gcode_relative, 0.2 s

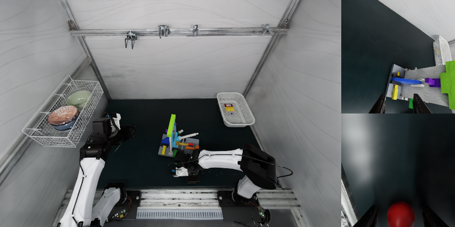R 110 -73 15, 0 -2 -100, 100 1 0, 56. L 264 242 256, 72 -40 -57, 4 -79 61, 36. Camera -134 37 862, 65 1 -76, 0 -100 -1

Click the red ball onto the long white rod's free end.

T1 G91 G1 X0.4 Y-0.3 Z0.0 A-0.1 B-0.2 C-0.1 S16.2
T2 G91 G1 X0.0 Y0.0 Z0.0 A0.0 B0.0 C0.0 S36.5
